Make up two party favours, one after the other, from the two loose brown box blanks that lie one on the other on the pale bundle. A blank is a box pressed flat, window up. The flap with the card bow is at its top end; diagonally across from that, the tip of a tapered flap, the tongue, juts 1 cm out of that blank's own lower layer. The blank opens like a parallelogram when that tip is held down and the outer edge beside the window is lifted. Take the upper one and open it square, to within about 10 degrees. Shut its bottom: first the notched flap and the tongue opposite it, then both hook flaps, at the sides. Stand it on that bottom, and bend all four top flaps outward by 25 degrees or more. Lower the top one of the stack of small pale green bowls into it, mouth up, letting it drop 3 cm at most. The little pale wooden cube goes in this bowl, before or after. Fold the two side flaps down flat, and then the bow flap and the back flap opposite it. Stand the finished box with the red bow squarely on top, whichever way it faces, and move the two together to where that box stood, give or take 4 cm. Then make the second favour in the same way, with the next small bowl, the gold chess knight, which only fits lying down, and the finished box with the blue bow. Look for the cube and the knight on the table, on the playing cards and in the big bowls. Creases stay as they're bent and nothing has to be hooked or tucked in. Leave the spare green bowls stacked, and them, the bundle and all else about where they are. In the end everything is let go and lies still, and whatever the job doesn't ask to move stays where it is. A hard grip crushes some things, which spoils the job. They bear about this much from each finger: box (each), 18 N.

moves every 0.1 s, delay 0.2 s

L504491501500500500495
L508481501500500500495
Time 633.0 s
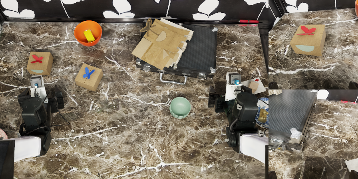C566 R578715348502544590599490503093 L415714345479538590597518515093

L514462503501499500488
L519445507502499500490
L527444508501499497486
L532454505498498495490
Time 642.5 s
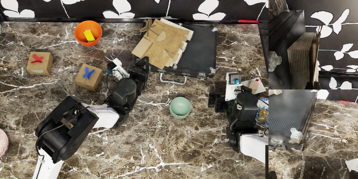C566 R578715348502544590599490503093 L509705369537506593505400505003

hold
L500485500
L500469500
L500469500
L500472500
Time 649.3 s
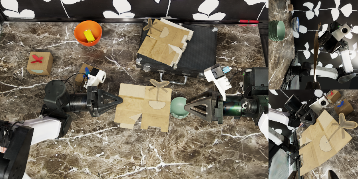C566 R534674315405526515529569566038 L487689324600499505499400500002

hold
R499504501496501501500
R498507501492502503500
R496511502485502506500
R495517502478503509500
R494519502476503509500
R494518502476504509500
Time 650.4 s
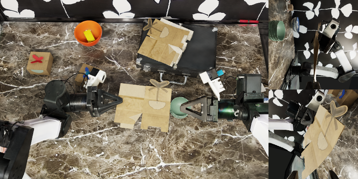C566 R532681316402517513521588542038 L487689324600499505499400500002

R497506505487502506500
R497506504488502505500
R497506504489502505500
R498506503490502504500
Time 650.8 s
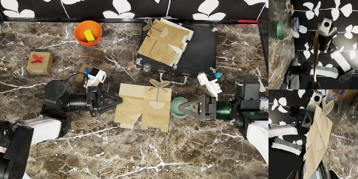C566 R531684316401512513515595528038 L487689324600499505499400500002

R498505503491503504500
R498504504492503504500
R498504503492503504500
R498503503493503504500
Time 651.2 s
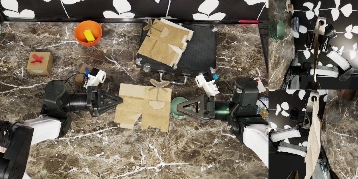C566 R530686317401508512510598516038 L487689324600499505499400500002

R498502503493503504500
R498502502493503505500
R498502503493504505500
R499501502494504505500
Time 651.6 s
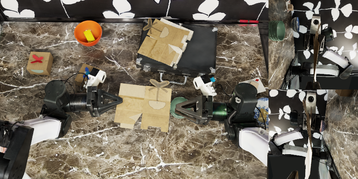C566 R529688318401505512506600506038 L487689324600499505499400500002

R500496502498504503500
R500494502501504502500
R497494502502504501500
R494496502501504501500
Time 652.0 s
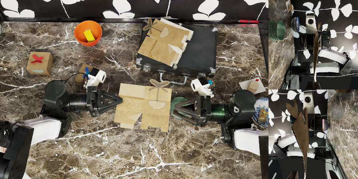C566 R528690318401503512502600497038 L487689324600499505499400500002

R490497503501504501500
R489497505501505501500
R490497507501506501500
R495497509501507500500
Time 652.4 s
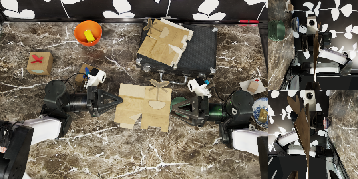C566 R526689317400502509502600498038 L487689324600499505499400500002

R496497510502508500500
R495497511502508500500
R493495510503507501500
R492495510504507501500
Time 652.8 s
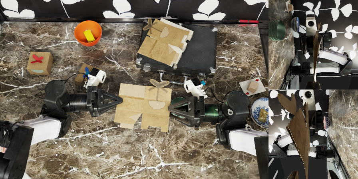C566 R523690316400502509502600496038 L487689324600499505499400500002

R495495511504507501500
R498496511503507501500
R500496511503507501500
R501496510503507501500
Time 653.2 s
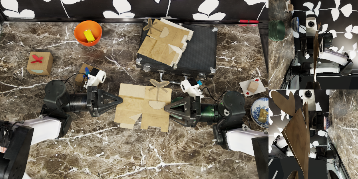C566 R520689317400502509502600496038 L487689324600499505499400500002

R501496509503506501500
R501496509503506501500
R501497507502505500500
R501498505501504500500
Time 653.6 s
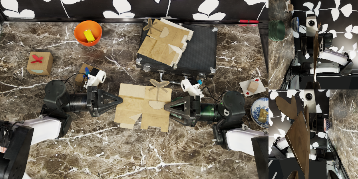C566 R520689318401502511502600497038 L487689324600499505499400500002

R501499503
R500499501
hold
R500499498
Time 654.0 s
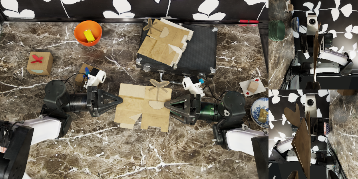C566 R521689319401502515502600498038 L487689324600499505499400500002

R500499498
R500499498
R500499498
hold
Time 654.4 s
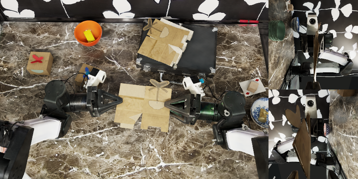C566 R521689320401502516502600499038 L487689324600499505499400500002

hold
hold
hold
R500500499500499500485
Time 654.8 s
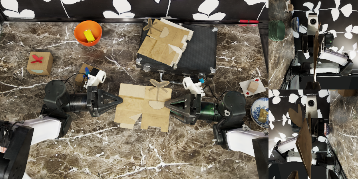C566 R521688320401502516502600499037 L487689324600499505499400500002

R500498499500499500485
R500498499500499500476
R500498499500499500483
R500499500500500500493
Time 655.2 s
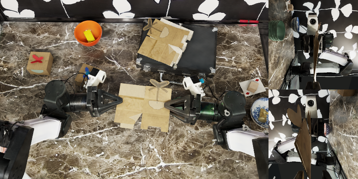C566 R521688320401502516502600498018 L487689324600499505499400500002

hold
hold
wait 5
L500499500500500500528
L500499500500500500528
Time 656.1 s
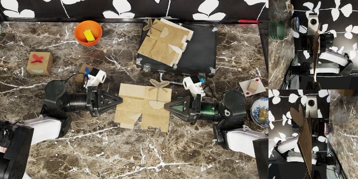C566 R521688319401502516502600499002 L487689324600499505499400501002

L500500500500500500515
L500499500
hold
hold
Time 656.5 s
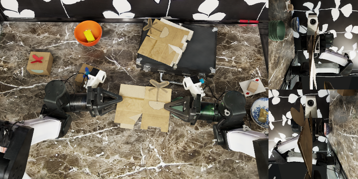C566 R521688319401502516502600498002 L487689323600499505499400501029

L490500500500496500500
L480500500500492500500
L473495498503488502500
L470486499508486504500
L477478499514488507500
L484481500515490510500
R499499500501504500500 L488488500514491513500
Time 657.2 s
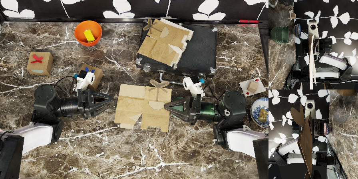C566 R521688319401502516502600498002 L479687323599500517501400497029

R497499499501508500500 L488490501514490515500
R495499498501516500500 L489490504515489517500
R495502498500523500500 L492492505516489518500
R496504501499528500500 L496498506515489519500
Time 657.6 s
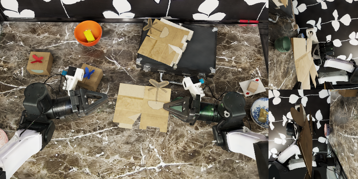C566 R519687319402502518502600499002 L476680323596506526512403480029

R498504507499531500500 L499502506514489520500
R500504511499533500500 L501503505514489521500
R502505512498534500500 L501500506515488521500
R504507512497535500500 L499498506512491515500
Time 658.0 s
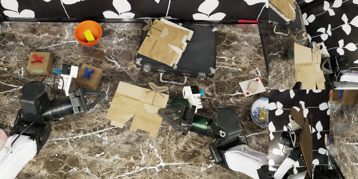C566 R515687315407502537502600501002 L475678324591517538530410468029

R506509513497536499500 L497498505508494510500
R508511514496537499500 L496497505504496506500
R510511514496538498500 L497495503503498503500
R512511514496538498500 L499492502504499502500
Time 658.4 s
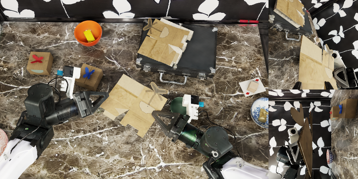C566 R511686314419500559501600502002 L475680325585525547545419463029

R514511513497538498500 L500491501504500501500
R516510515497531498500 L500491500503500501500
R517506516499522499500 L501493499
R516500515500515500500 L501496499
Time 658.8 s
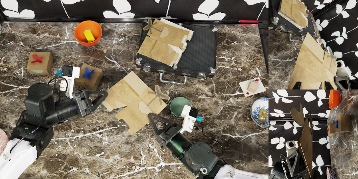C566 R509688313438503578503600499002 L475680325583526549547420462029

R511500511500510500500
R507501508500506500500
R505502506500505500500
R503502504
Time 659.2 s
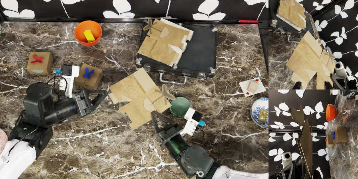C566 R512688315449503586503600499002 L475678325583526549547421461029

R502501503
hold
hold
hold
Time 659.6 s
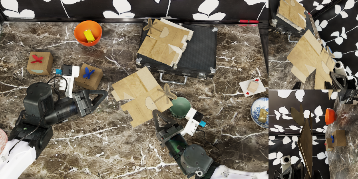C566 R513689317452503587504600498002 L475678325583526549547421461029

hold
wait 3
L501503500498500496500
L501505500495499492500
L502510500491498487500
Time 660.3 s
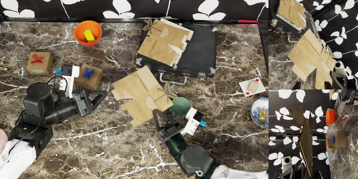C566 R513688317452503588503600499002 L475678325583526549547421461029

L503517498486498482500
L503519498484499480500
L503515498485499478500
L503509499487499478500
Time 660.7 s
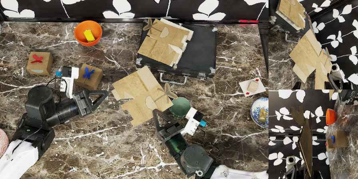C566 R513688317452503588503600499002 L475681325584521549540413470029

L503506498489498478500
L502504498489498479500
L502503497490498479500
L501503497490498480500
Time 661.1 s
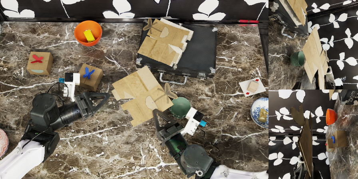C566 R513688317452503588503600499002 L476687326586514549524404486029

L502504497490498480500
L501500497494499485500
L499496497497499490500
L500494498500499494500
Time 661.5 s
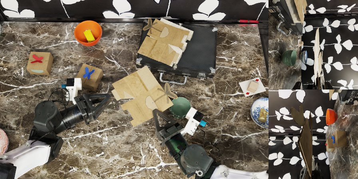C566 R513688317452503588503600499002 L477690326586505550507400499029

L502497499500499497500
L505501501
L507504503
L506504506
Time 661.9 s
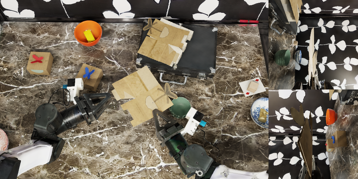C566 R513688317452503588503600499002 L478688325587501550501400499029

L506502507
L505500508
L506500507
L504500506
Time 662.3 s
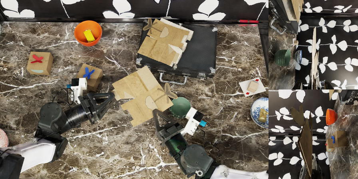C566 R513688317452503588503600499002 L481689326587501550502400500029

L502501504
L499501502
L499502502
L499502502
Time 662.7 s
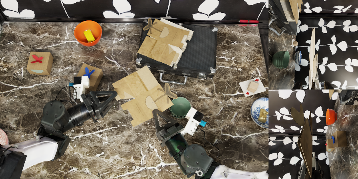C566 R513688317452503588503600499002 L483689328587501550502400499029

L499502501
L499502501
hold
hold
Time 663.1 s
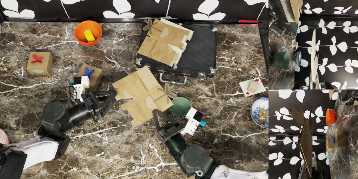C566 R513688317452503588503600499002 L483689328586501551501400500029

hold
L499501499500500500476
L499502499499500500476
L500502499499500500489
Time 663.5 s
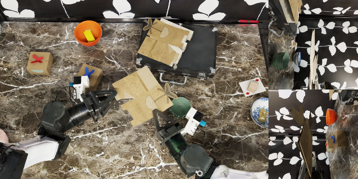C566 R513688317452503588503600499002 L483689328586500551501400499023

L500502499
L499502499
L499502499
L500502499
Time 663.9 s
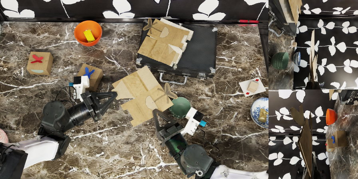C566 R513688317452503588503600499002 L483689328586500551500400500002

L500502499
L500502499
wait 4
R500497500500499500512 L500498500507500504500
R500494500500500500512 L500495499514500509500
R500491500500500500520 L501492499520500513500
R500488500500500500514 L501489499524500515500
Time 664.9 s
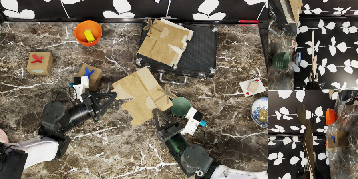C566 R513688317452503588504600498010 L482689328586501551502400498002

R499487500500500500520 L501486498526500515500
R499488500500500499514 L502485498527500516500
R499489500500500499521 L503485498527501516500
R499489499500499499514 L504484497528501516500
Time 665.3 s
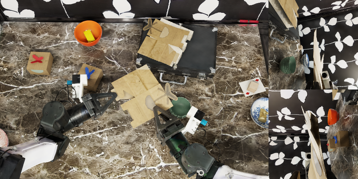C566 R513685317452503588503600499036 L482688327586501551514403479002

R499489499500499499520 L504485498528501516500
R499488499500499499514 L504484497528500516500
R498488500500496499520 L504483497528500516500
R496487501500493499514 L505483497529500516500
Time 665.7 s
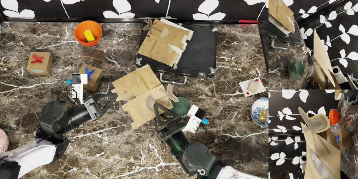C566 R513682317452503588503600499063 L483686326586501551526414456002

R495487501500490499520 L505485497529500517500
R493488499500488499514 L505486497528500517500
R491491497500487500507 L505486496528500517500
R490494496500486500500 L505485495528500516500
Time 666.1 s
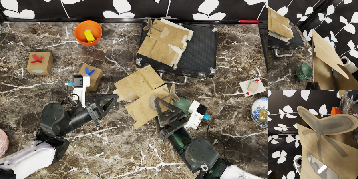C566 R514679318448503585503600498089 L484684325587501550537432437002

R490495496500486500500 L506486495528500516500
R490494496501485501500 L506488494528500516500
R490492496501485501500 L505489494528500516500
R490492496501485501500 L504491494528500516500
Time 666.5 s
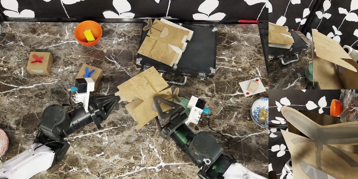C566 R513679319440505580505600497093 L485682323587501549545456422002

R489492496501485501500 L504492493527500516500
R489494496501485501500 L505494492527500517500
R490495495501488501500 L503496494519500512500
R492494495501492501500 L501498496512500508500
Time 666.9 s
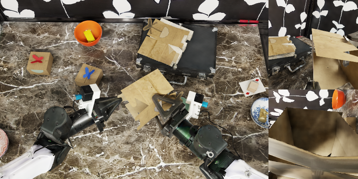C566 R512679319431505572504600497093 L487680321587500549548484414002

R494492495502495502500 L499499499506499505500
R496491497502497502500 L500499499504500503500
R497492498502498502500 L500498499
R497492499502498502500 L500497499
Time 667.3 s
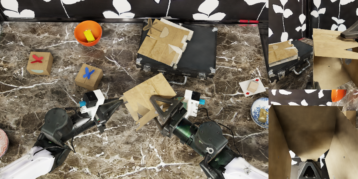C566 R510679318426506567505600497093 L488679320588501548548498412002

R498492499 L500497499
R499493500 L500497499
R500495500
R500496500
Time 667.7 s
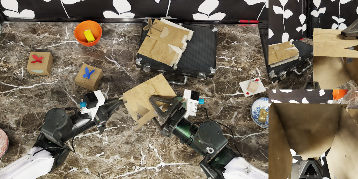C566 R509678318425505566504600497093 L487679320588501548548501412002

R500498501
hold
hold
hold
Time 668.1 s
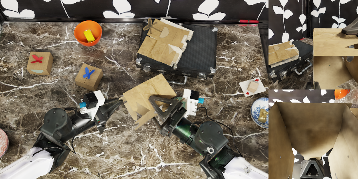C566 R509678318425504565503600498093 L487679320588501548548501412002

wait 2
R500503500500500500495
R500506500500500500495
R500506500500500500494
R501505499499500500494
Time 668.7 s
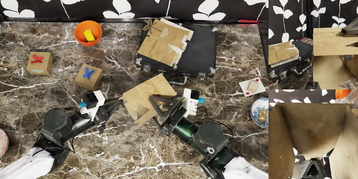C566 R509677318425503566503600499090 L487679320588501548548501412002

R502505498499500499494
R502505498
R502504498
R502504498
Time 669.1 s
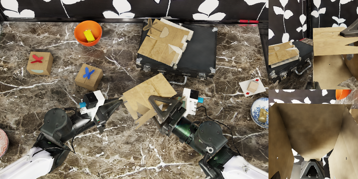C566 R509678318425503566503600499084 L487679320587501548548501413002

R502504498
R502504498
R501504498
R501504498
R500503499
R500503499
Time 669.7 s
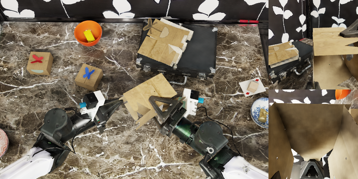C566 R509678318425503566503600499083 L487679320588501548548501412002

R500503500
R500503500
R500503500
R500503500
R500502500
R500502500
R500502500
R500502500
R500502500
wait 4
L500500500500500500508
L500500500500500500508
L500500500500500500506
R500497500
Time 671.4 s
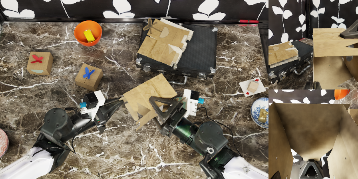C566 R509679318425504566504600498083 L488679320588500548548501412006

R500495500
R500495500
R499496500 L490502489499499500500
R499495500 L480503479499497500500
R500495500 L490504467
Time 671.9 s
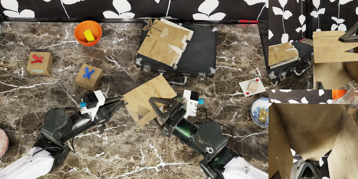C566 R509680318425505566504600497083 L488678320588500548548501412009

R500495501 L504506462
R500496500 L517510466497499501500
R499496500 L520515468495498502500
R500496500 L518515471495495503500
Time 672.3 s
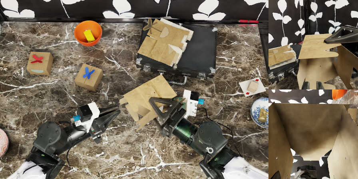C566 R509680318425505566504600497083 L487675309588497547547504412009

R500497500 L516513475496494502500
L516512481497493502500
L517513488497492502500
L519512500498493502500
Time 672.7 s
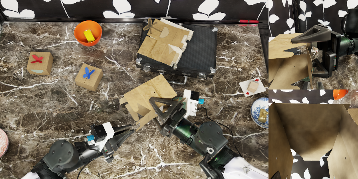C566 R510679318425504566504600498083 L496676297590498544544503410009

L519506511499493501500
L514494523501494498500
L512485525503495495500
L500484529504497495500
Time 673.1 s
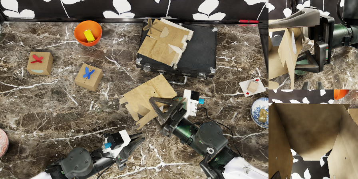C566 R510679318425504566504600498083 L503683295588506547547502412010

L490488533503499496500
L485490534503500496500
L489490530502503497500
L502491521502505497500
